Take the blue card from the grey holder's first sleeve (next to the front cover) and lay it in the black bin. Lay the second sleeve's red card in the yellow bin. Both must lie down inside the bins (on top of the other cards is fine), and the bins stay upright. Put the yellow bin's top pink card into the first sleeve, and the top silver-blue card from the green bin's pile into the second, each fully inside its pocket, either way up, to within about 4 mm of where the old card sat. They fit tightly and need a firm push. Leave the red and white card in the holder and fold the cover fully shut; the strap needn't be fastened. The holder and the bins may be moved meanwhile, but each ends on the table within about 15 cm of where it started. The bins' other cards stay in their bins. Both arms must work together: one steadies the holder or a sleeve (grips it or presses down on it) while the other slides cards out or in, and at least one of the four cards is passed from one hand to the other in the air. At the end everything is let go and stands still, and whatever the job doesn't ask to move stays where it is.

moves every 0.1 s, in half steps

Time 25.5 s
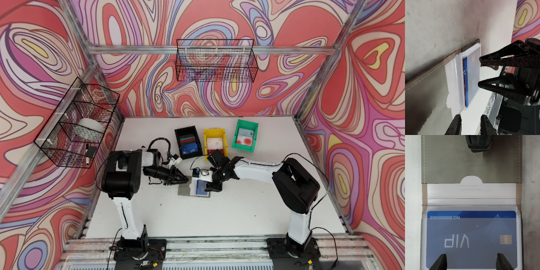C550 R506715346448585504508500600046 L484708349590543488543410496016

R502502493503500543500
R505502495503500543500
R503502495501500529500
R503502495500502515500
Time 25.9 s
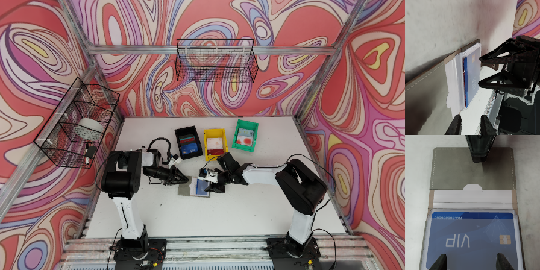C550 R507715346431572504507500600046 L484708349590543488543410496016

R505504495
R506504498
R508504498
R508504498
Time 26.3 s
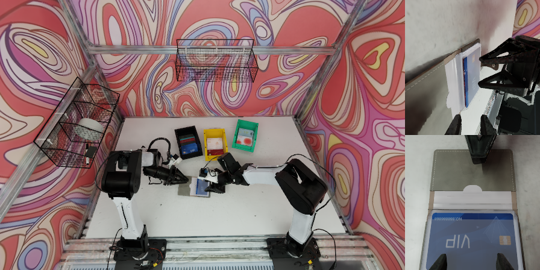C550 R506715346430571505507500600046 L484708349590543488543410496016

R508504498
R507504496
R507504496
R515500496
